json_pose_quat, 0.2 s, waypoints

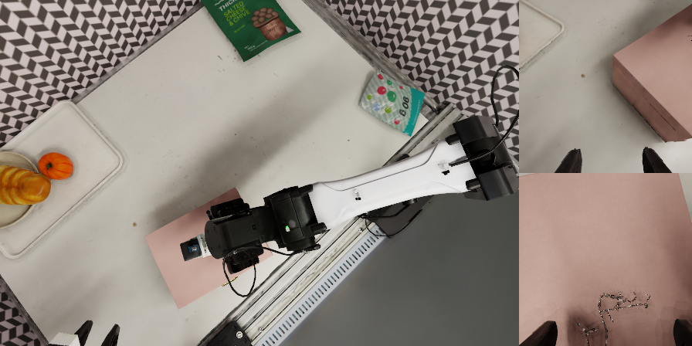R 187 86 134, 22 50 -84, 91 -41 0, 80. L 208 346 196, 50 -60 -62, -76 -64 0, 43. Camera 155 17 752, 13 -13 -98, -67 -74 1
{"right": {"position": [0.187, 0.086, 0.134], "rotation": [0.153, -0.804, -0.523, -0.239], "gripper": 0.080}, "left": {"position": [0.208, 0.346, 0.196], "rotation": [0.185, 0.817, -0.379, 0.394], "gripper": 0.043}}

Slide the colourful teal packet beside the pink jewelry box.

{"right": {"rotation": [0.154, -0.804, -0.522, -0.239]}, "left": {"rotation": [0.184, 0.817, -0.379, 0.394], "gripper": 0.044}}
